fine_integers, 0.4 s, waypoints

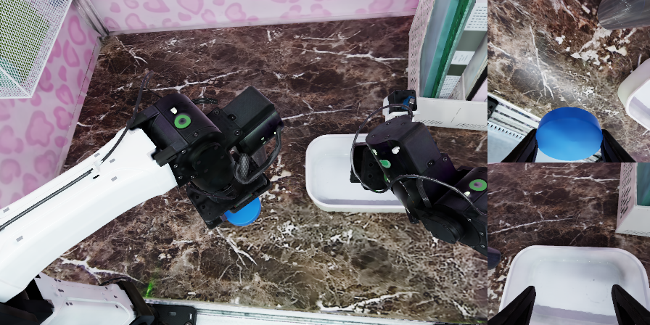R 293 -122 130, 71 14 -69, 9 -99 -11, 78. L 187 110 159, 5 -4 -100, 61 -79 6, 63. Camera -4 -2 710, 42 17 -89, 7 -98 -16
29310,-12202,12991,-27756,-584,-11616,7829,18696,10992,15943,29182,9973,496,6260

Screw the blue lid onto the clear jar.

27812,2162,14487,-24312,-1140,-18056,8914,26474,12594,25220,24719,15782,701,2236
